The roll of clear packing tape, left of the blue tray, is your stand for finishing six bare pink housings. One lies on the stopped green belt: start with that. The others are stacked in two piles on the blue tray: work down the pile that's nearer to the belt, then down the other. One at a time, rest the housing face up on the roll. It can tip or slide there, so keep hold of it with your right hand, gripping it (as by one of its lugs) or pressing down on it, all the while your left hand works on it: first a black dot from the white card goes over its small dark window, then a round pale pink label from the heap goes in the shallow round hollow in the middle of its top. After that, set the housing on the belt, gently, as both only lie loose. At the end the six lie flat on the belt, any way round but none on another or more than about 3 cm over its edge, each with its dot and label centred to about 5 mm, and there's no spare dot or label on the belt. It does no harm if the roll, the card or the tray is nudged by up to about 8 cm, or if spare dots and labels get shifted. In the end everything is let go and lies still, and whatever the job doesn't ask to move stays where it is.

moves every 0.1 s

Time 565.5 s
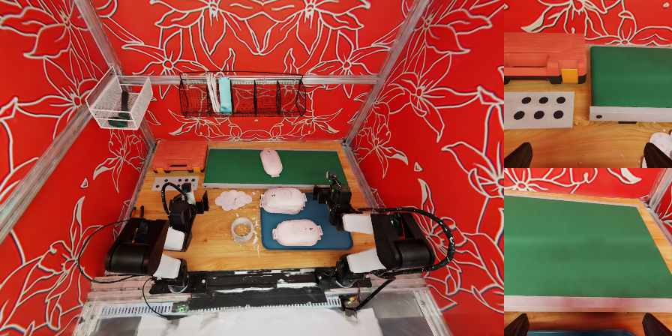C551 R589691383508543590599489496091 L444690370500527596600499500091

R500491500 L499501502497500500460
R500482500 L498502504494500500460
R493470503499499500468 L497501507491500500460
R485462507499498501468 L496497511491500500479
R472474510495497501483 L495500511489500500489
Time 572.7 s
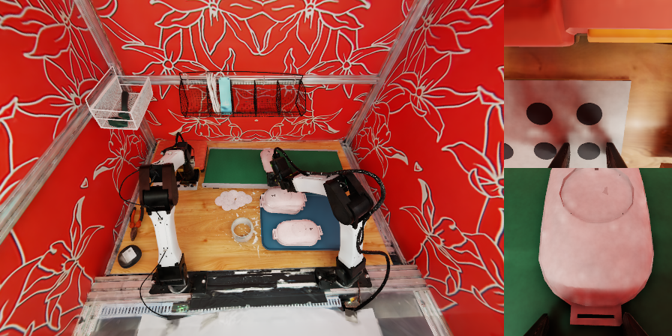C551 R532701403488573567598500518058 L432709392499600510600501503031

R504504503 L501503498
R504504503 L501503498
R504504503 L500503498
R504504503 L500503498
R504504503 L500503498
R504504503 L500503498
R504504503 L501503498
R504504503 L501503498
R504504503 L500503498
R504500503 L500502498
R504497503 L500501498
R504496503 L500501498
R506497505 L501501498
R507497505 L500501498
R509499506 L500501498
R507502504 L500501498
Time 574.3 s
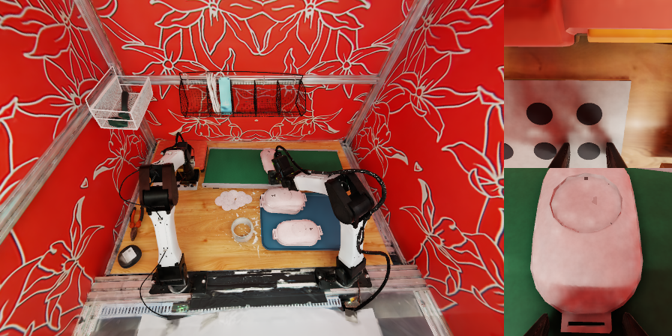C551 R534700404488573568599500517058 L432709392499600510600501503031

R504505502 L500501498
R502505500 L501501498
R501503500 L500501498
R501501501500499500466 L500501498499500500481
R501501501500499500466 L501501498499500500481
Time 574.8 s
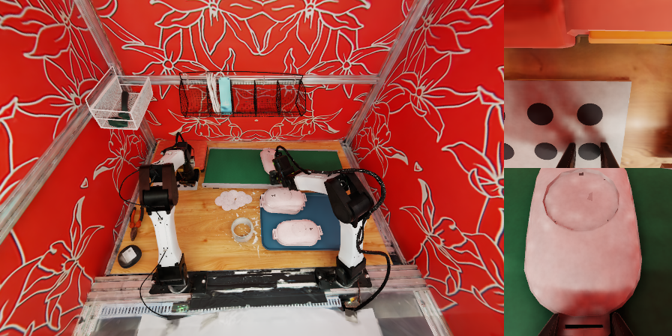C551 R535701405488573567599500517039 L431709392498600510600501503019

R501501500500499500483 L501501498499500499490
R502501501500500499488 L501501498
R502501500500500499488 L501501498
R502501501500500500488 L501501498
R502501500 L501501498499500500506
L500501498
R502501500 L500501498
L500501498
L501501498
L500501498
L500501498
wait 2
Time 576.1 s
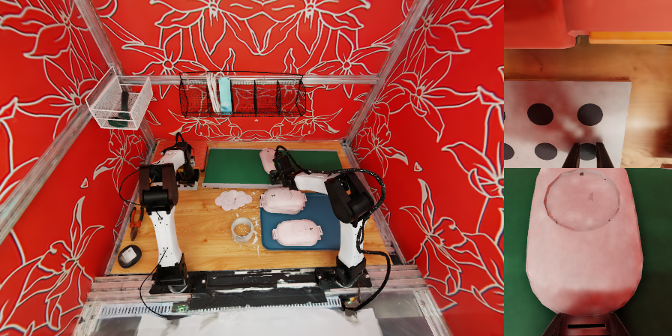C551 R535701405487573567598501518037 L431709392498600510600501503016

hold
R500487501 L500496499
R500474502501501500490 L501491499
R500459503502501500490 L501485499
R500445504504501500490 L501480499
R500439505505501501490 L501476499
R496430503508501502490 L503472500
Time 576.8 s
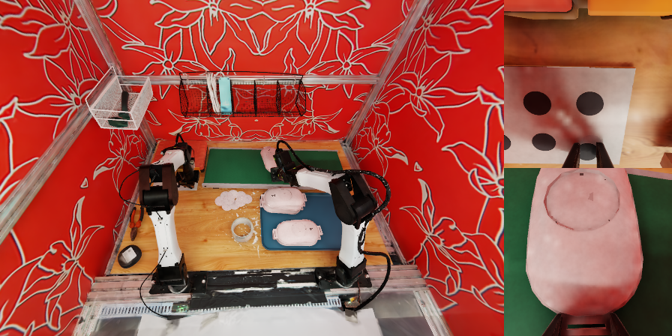C551 R536695405489575565598499518037 L432709388499600504600501502016

R493426500509501502490 L504468502504500500500
R492429497508501502490 L505465504506500500500
R488436486508501502490 L506464503508499500500
R482443474507501502490 L508462501509499500500
R478449464506501502490 L510463498509499500500
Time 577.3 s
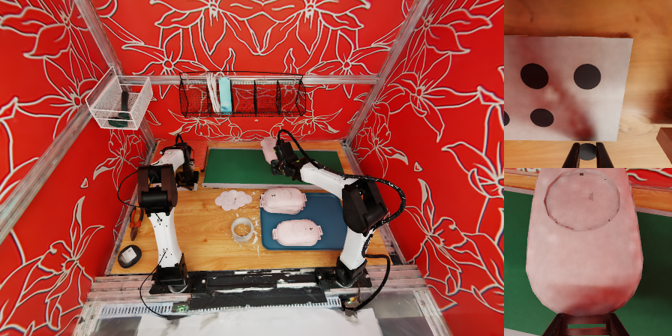C551 R533679402489572569598498517037 L433706385499600502600501503016

R477459459505501503490 L511467496508499500500
R481470457504503503490 L511471496507498500500
R484479455503504502490 L510473496507498501500
R489483465503505501490 L508474500507498501500
R489482466504505502490 L508473499508498500500
